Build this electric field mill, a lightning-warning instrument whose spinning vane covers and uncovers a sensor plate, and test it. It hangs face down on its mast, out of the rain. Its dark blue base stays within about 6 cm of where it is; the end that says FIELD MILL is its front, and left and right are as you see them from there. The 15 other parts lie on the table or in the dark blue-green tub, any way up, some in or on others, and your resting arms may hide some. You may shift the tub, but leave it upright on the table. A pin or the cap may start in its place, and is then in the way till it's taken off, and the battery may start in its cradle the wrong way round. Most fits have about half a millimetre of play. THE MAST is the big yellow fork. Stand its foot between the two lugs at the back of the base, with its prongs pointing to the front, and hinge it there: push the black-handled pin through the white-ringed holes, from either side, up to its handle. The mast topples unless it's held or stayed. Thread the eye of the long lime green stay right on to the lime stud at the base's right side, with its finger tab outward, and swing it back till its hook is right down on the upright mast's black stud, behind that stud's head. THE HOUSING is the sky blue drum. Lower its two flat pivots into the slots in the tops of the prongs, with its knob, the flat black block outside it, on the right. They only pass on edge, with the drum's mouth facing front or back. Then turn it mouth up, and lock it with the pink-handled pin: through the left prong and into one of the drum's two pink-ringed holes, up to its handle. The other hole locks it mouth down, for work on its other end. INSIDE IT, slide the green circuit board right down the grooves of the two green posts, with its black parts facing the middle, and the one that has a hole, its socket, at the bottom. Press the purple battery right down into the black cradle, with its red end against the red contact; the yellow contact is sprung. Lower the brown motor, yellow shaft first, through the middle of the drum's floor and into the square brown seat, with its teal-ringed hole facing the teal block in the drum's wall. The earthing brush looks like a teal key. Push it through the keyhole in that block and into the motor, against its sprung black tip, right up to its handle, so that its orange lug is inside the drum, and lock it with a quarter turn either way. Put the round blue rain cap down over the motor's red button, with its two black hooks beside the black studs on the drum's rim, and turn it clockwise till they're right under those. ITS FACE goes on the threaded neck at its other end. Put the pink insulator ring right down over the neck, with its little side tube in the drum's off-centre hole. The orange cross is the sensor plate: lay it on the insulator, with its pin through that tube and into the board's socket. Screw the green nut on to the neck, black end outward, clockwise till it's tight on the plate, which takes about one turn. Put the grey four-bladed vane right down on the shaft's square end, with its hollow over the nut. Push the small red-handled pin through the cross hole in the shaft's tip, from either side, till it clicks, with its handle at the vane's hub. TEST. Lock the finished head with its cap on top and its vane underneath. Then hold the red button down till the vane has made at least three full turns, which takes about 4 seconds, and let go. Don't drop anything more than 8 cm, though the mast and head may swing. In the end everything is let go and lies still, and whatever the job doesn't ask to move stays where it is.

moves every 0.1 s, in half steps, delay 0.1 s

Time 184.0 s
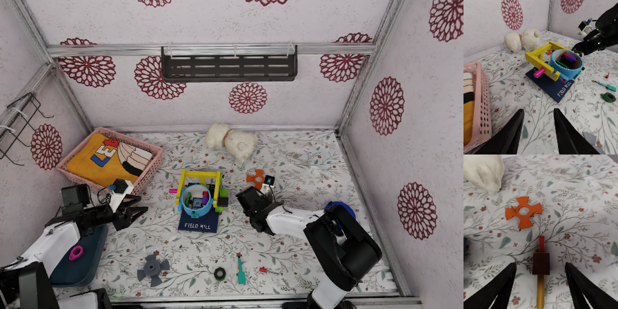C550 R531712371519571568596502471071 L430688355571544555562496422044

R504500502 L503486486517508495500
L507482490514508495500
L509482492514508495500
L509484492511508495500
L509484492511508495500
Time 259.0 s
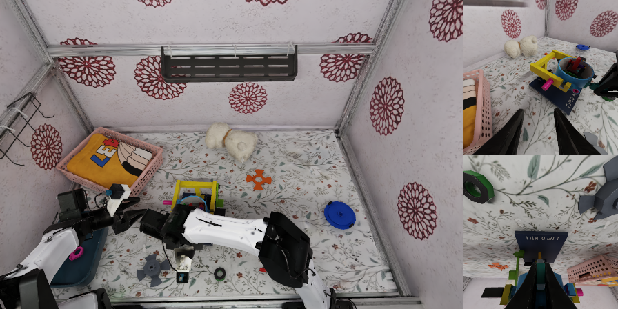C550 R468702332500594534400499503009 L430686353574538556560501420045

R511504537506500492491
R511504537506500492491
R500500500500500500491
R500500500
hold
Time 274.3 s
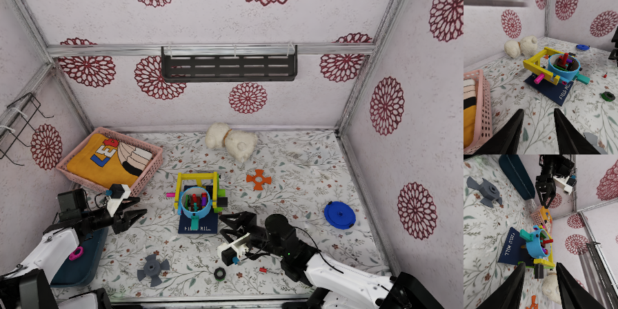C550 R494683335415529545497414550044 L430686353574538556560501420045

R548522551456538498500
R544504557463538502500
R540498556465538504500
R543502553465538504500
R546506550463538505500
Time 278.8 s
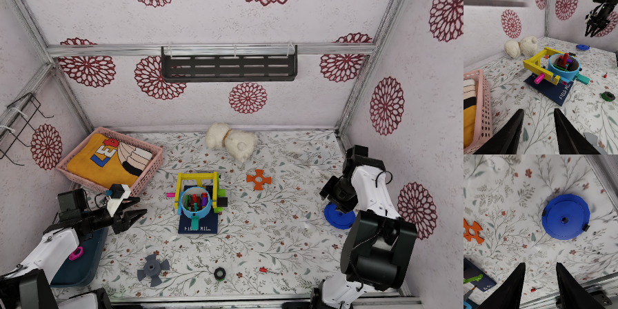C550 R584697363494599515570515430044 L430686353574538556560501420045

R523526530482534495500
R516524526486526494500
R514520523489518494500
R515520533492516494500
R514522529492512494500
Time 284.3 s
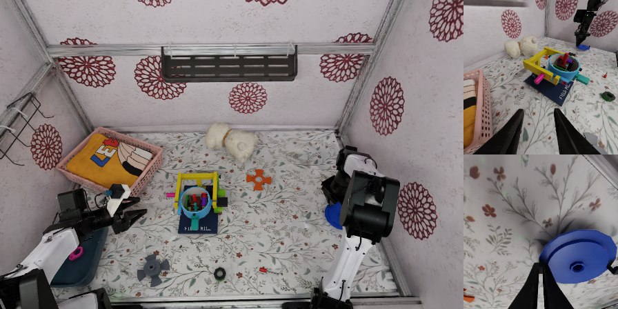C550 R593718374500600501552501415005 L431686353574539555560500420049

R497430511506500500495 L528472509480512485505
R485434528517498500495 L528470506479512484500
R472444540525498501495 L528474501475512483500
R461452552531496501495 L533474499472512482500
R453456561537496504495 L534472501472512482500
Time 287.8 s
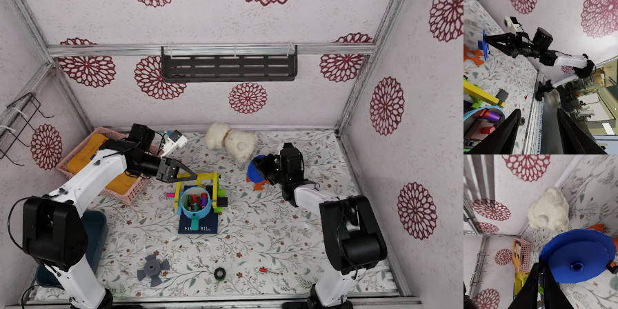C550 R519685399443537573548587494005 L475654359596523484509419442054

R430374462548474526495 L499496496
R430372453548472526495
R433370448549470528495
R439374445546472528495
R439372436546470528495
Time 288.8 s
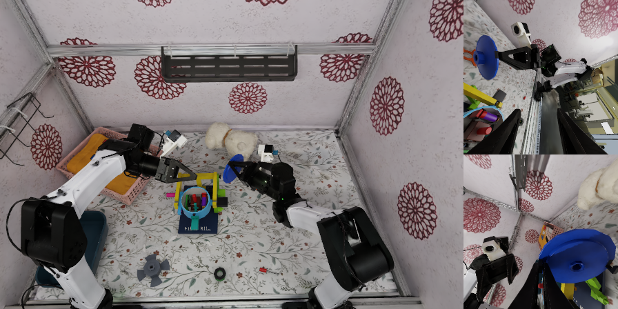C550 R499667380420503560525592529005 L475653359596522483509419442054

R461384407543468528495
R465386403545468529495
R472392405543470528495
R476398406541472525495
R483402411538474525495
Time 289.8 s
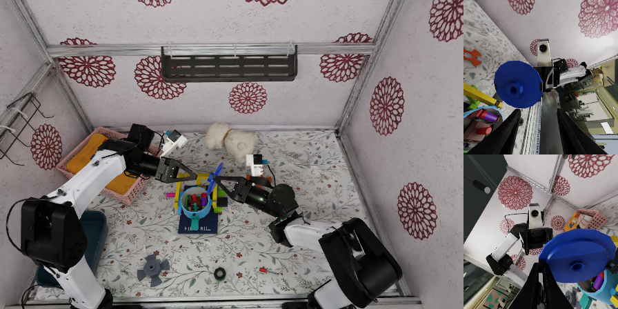C550 R489655358409480536501587550005 L475653359596522483509419442054

R500442450522488515495
R500442450521488513495
R498442452521488513495
R498442452521488513495
R499446459521488513495
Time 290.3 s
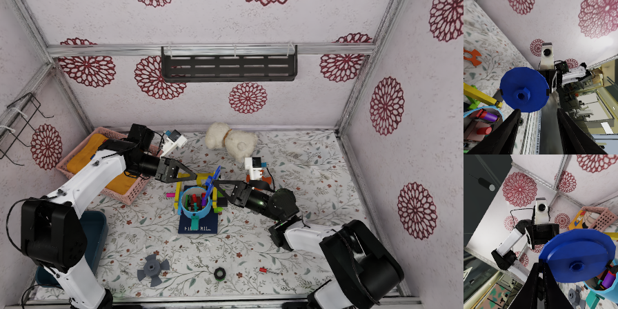C550 R488653353408477532497585552005 L475653359596522483509419442054

R502450465520490512495
R503450469520492512495
R503452472518494510495
R503454475517494509495
R503454475517494509495
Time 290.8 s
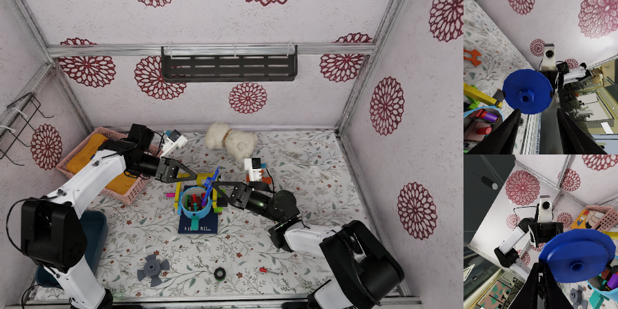C550 R488652352408476531495585553005 L475653359596522483509419442054

R503458477515494510495
R502468484513496507495
R500482492506498503495
R500492497
R500496500
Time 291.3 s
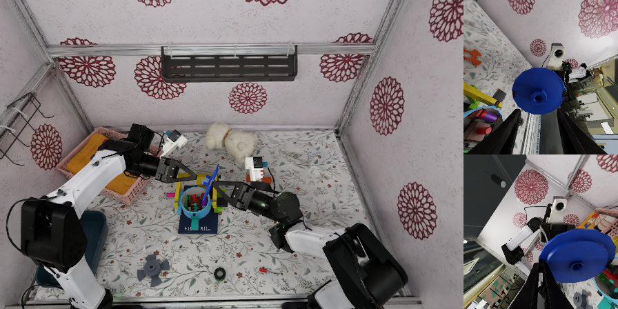C550 R489647348408470526490580559005 L475653359596522483509419442054

R498502504
R497504506
R497504506
R497504506
R498502504
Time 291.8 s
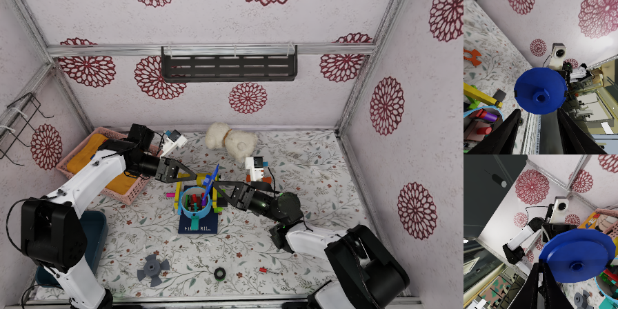C550 R489647348408470526491580559005 L475653359596522483509419442054

hold
hold
hold
hold
hold
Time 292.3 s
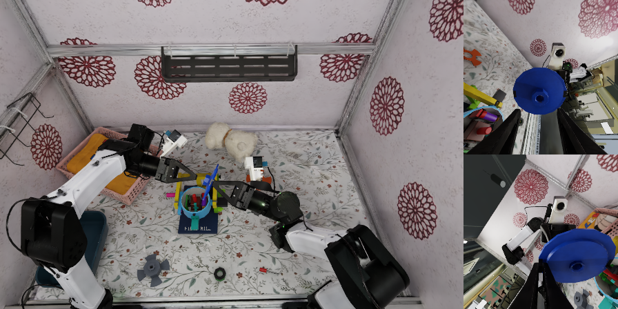C550 R489647349408471526491581558005 L475653359596522483509419442054

hold
L514502497
L527504496501498501500
L534504495
L531498501
L525496509507496499500
L521498510504496499500
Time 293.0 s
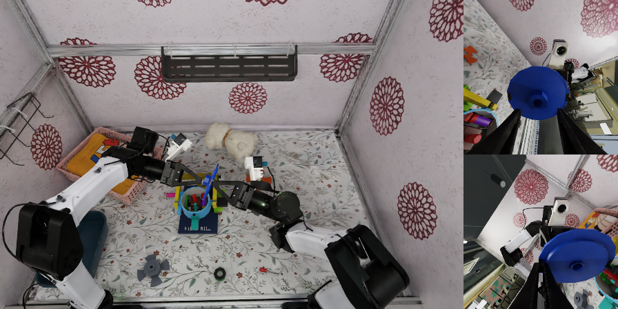C550 R489647349408471526491581558005 L479654357596523484510418443054

L523500506
L523498506
L523498506507500499500
L521500505507500499500
L518500502507500499500
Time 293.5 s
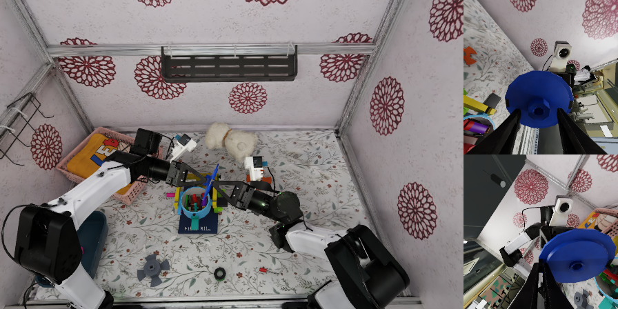C550 R489647349408471526491581558005 L482655357596523484510418443054

L513500502
L507496504
L506494506506500497484
L506496506504500499484
L504496504506500497491
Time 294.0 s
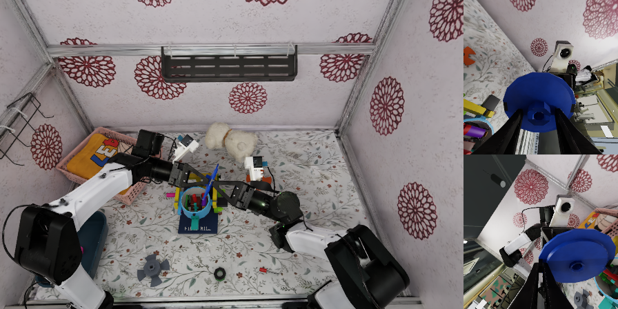C550 R489647349408471526491581558005 L483655356596523485510418443039

L504496504
L504498502
hold
L501500499500500500478
L501502499499500501478
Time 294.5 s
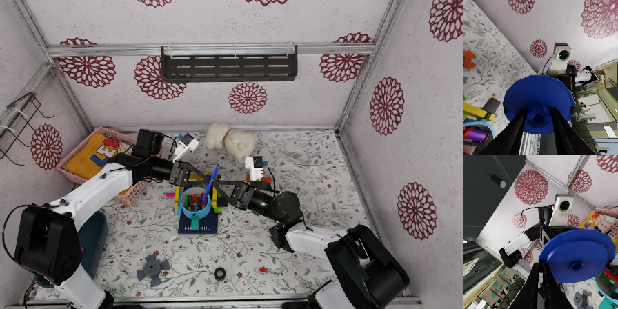C550 R489647349408470527491581559005 L484655357596523486510420441030

L500502497499500501487
L502502496499502501488
L502502496499502501488
hold
hold
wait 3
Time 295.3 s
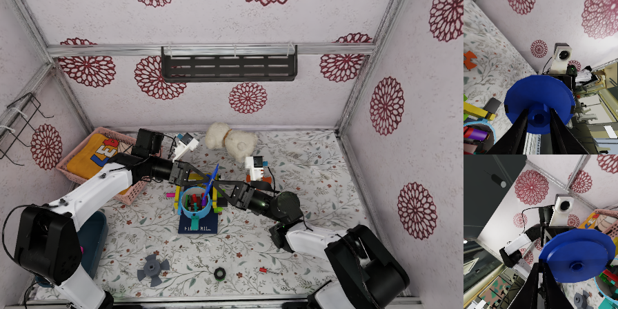C550 R489647349408470527491580559005 L484655357596523485510420441030

hold
hold
hold
R500500500
R500498500500500500495
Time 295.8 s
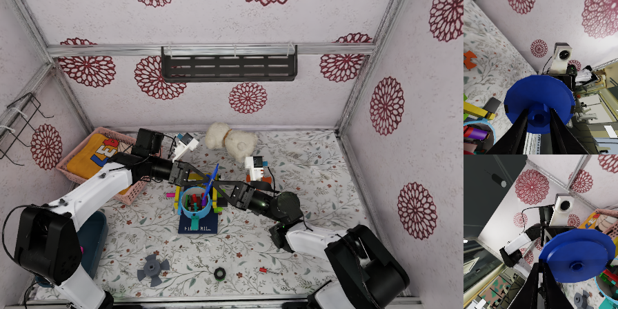C550 R489646349408470526491580559005 L484655357596523485510420441030

R500498500500500500514
R500498500500500500514
R500498500500500500512
R499504501 L500496506
R499506501 L498496507
R499506501 L498496507
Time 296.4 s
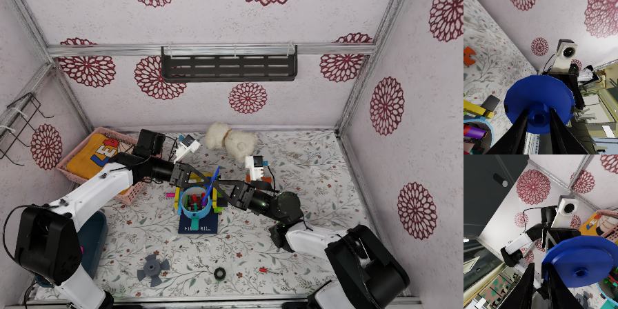C550 R489646348408469526490579560018 L484656356596525485512419443030

R500506503 L498494507
R499504501 L498496507
R500504500 L498494504
L497494503
L499494501
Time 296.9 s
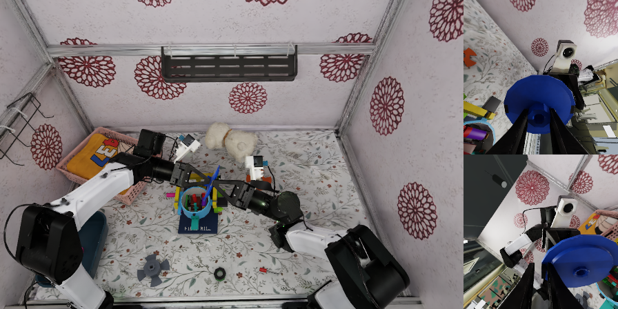C550 R489646349409470527491580559018 L484656357596524485511419442030

L497494500
L499494499
L499496499
L500496497
L499496499
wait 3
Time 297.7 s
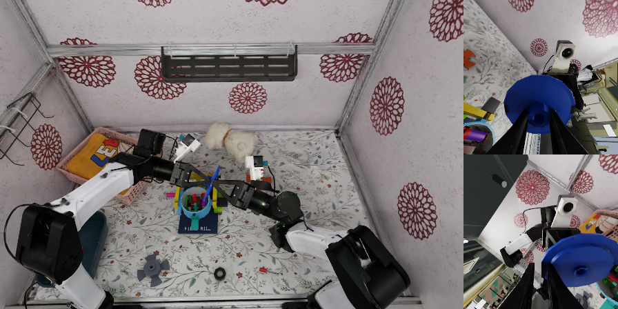C550 R489646348408470526490580559018 L484655357596523484510419442030

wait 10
R518508496
R537512492503500500500
R558530491504504496500
R572534494509508495500
R557514487514504497500 L500508503
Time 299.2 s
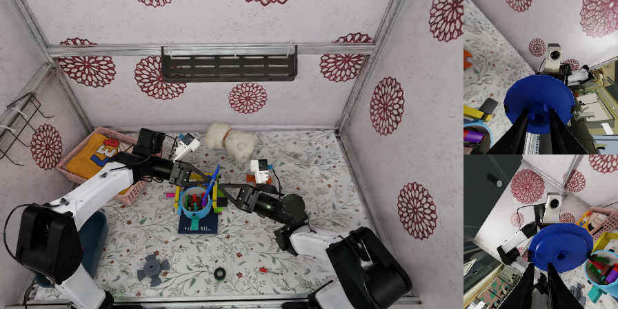C550 R496654350408476531497583556018 L484654356596522483508419442030

R537506495526508489526 L507512513504492513490
R521506505534514481526 L512516524508488526490
R517518514537520472514 L513522531512484538490
R516534523536524465500 L515534533515484547490
R515546527533524460500 L505554526512484555490
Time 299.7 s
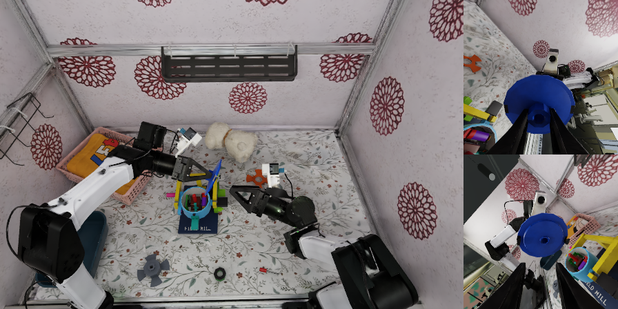C550 R501658351408482535511574567044 L487651359594532489518425437030

R516552529532524458500 L497564523511484561490
R518550527533522457500 L487564518511486564490
R519546526533520457500 L480562514514488567490
R521544522533518457500 L470564509516492565490
R521540519533516457500 L465568506517496567490
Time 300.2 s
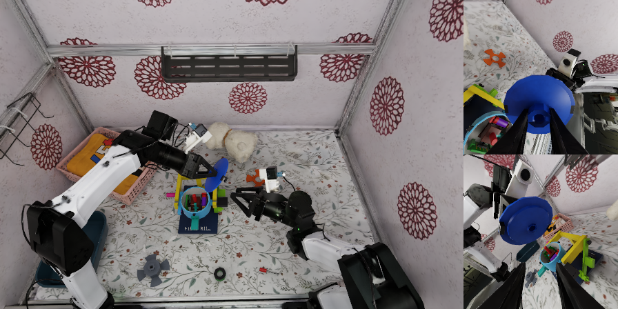C550 R503669355410501543536557574044 L488654362580560500543442431030

R521538516532512455500 L457570505516498565490
R522538515532510453500 L456570503516500565490
R525536512531506454500 L450568500516504565490
R525530512531504454500 L449564499516506565490
R524526510531502457500 L445562500516508563490
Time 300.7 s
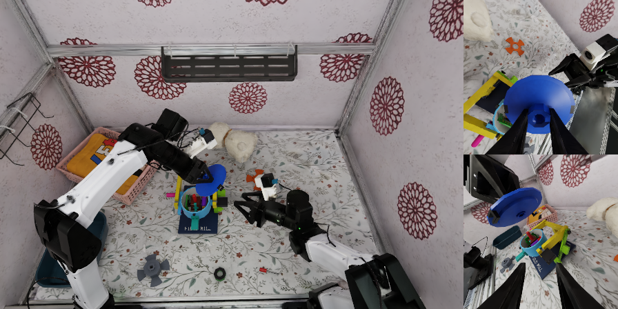C550 R507680355414520548552534579044 L484660361558581506557466425030

R523522506531498457500 L443558499516510563490
R523518503529496461500 L442554500514512561490
R523514503528496462500 L443546502514512561490
R518504505526496469500 L449540505514512555490
R514496506525496474500 L450536506514512553490
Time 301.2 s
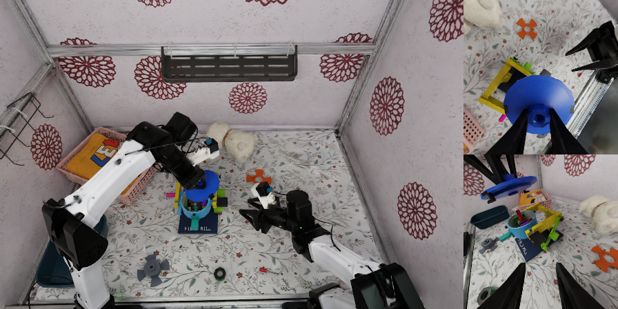C550 R511688354420536548555511583044 L478666360533594512557490418030

R510486510520498483500 L460540508513512546490
R505478514517500492500 L467544509512510538490
R504472516514500497500 L473542509506506530490
R501470516513500502500 L474544505501504524490
R500468517511502503500 L477542502500502520490
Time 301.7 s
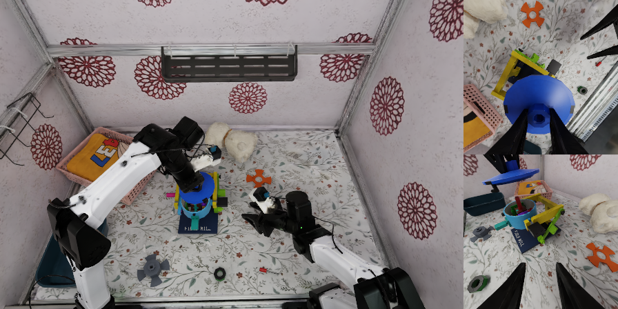C550 R513690353423541548554503584044 L475668360521597516553503415030

R498466516513500505500 L479546501498502518490
R497468514511500503500 L479544498498500518490
R498476510508500503500 L480538500498500516490
R497484506506500503500 L482532498500500514490
R499494501 L483526500501500513490
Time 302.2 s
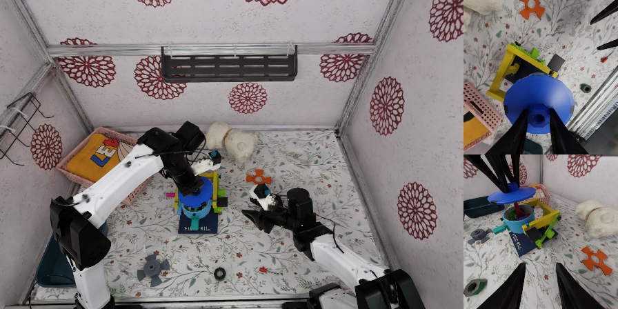C550 R513687355422538550554500584044 L474673360518598513552502415030

L483520500501500513490
L484516501503500511490
L483514500503500511490
L483514500503500511490
R500504497 L482514498501500513490
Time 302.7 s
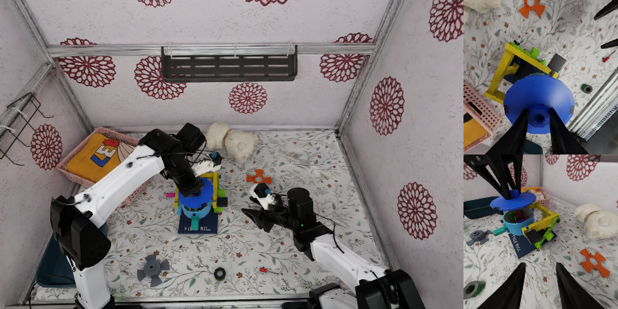C550 R512686355422536551554499584044 L473675360517598513552503415030

R500504497 L484508498501500510490
R500504497 L490504498501500507490
R500504497 L492504497
R500504497 L496502496
R501504499 L497500497
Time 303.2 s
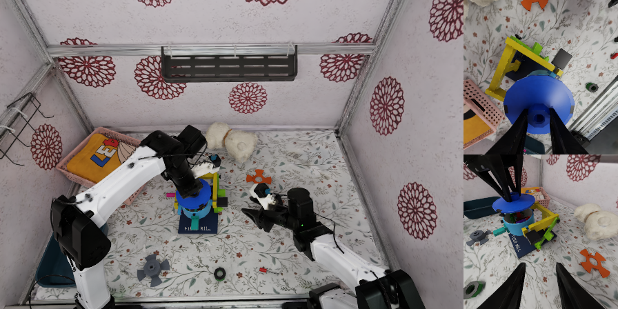C550 R512686355422536551554499584044 L472676360512598514552506415030

R500506497
R500506497
R500506497
R501506499
R501506499
R501504499
R500504497
R500504500
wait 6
L501504501500502497490
L500508503
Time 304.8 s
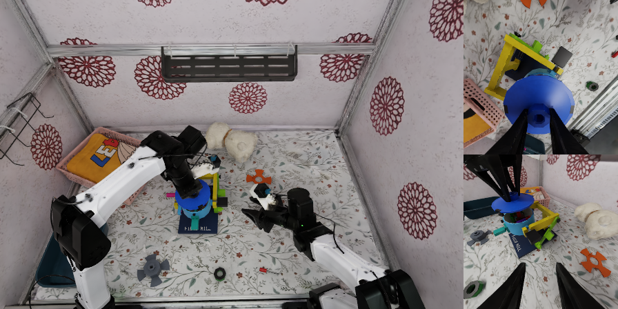C550 R512686355422537551554500584044 L471676360512598514552505415030

L498514504502502496490
L497516503
L499514501
L500510506
L498510504
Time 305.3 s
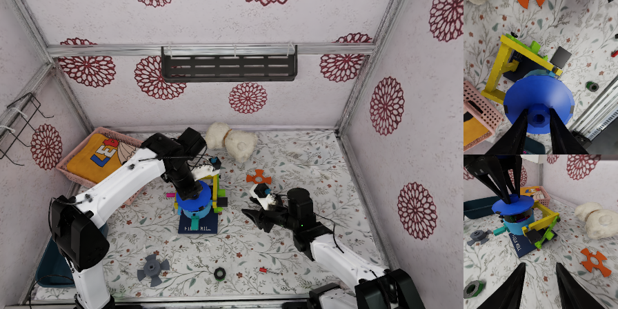C550 R512686355422537551554500584044 L472678359513598514551505414030

L498512504
L500512506503500497490
L500514506
L500518506
L500514506
